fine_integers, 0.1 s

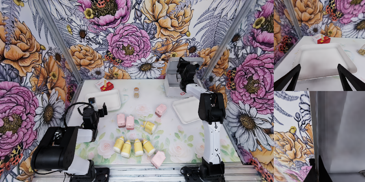R 690 -280 278, 98 -2 18, 18 0 -98, 3. L 389 323 116, 95 11 -28, 11 -99 -1, 93. Camera -62 58 798, 65 -1 -76, -1 -100 0
68963,-28000,27816,-10626,10856,-13077,265,38873,32322,11610,-24509,-1314,-18436,9300

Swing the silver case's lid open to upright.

70309,-28408,26808,-11480,11806,-12505,0,38879,32327,11632,-24502,-1317,-18443,9300
